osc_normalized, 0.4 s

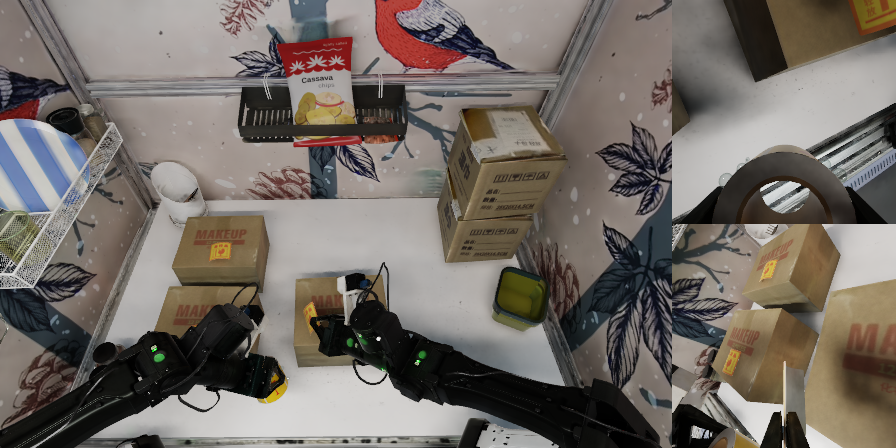R 229 -10 207, 57 70 -43, 30 -67 -68, 1. L 143 95 169, 18 -46 -87, -32 -86 39, 67. Camera -116 -43 909, 65 -2 -76, -4 -100 -1

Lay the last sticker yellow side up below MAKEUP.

[0.053, -0.204, -0.065, 0.369, 0.381, -0.373, 1.00, -0.115, -0.120, -0.426, 0.257, -0.325, -0.308, -0.23]
